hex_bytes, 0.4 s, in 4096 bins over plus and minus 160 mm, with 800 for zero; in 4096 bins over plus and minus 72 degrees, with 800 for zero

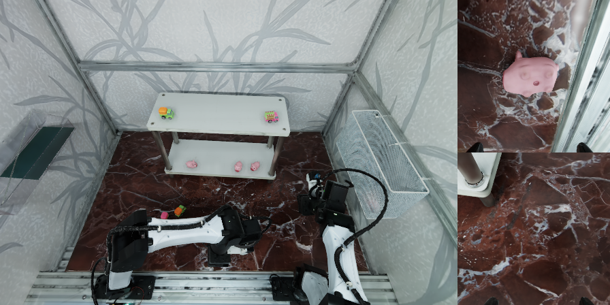R 296 755 385, -5 72 69, 100 0 7, 53. L -45 815 205, -22 98 -2, 6 -1 -100, 62. Camera 894, 0 78 62, 100 0 0

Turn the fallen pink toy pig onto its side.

80080080080080080069495F7F596F8077E67F150B
